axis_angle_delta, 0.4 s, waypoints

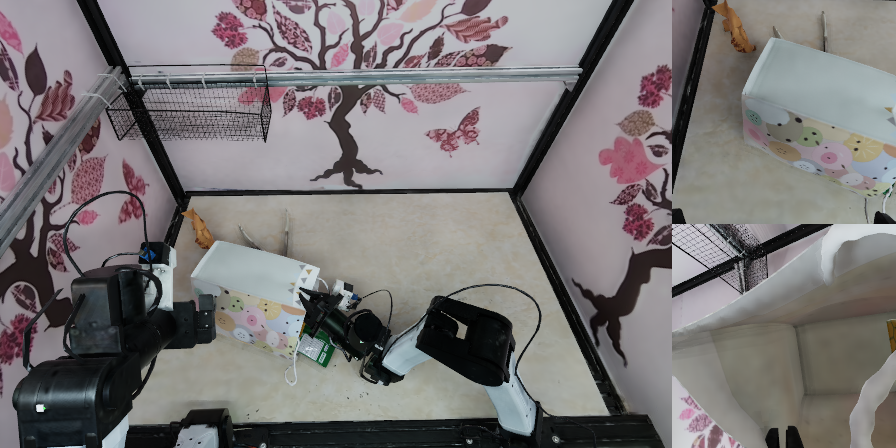R 271 141 175, 63 75 18, -19 38 -91, 5. L 148 308 359, 72 1 -70, 1 -100 -1, 93. Camera -129 63 884, 64 -1 -76, -2 -100 0

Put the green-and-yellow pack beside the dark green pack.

right position: -0.7 0.9 2.0; rotation: 0.93 0.04 0.36 7.1; gripper: 0.0
left position: 0.0 0.0 0.0; rotation: -0.27 -0.89 0.37 0.1; gripper: 9.4
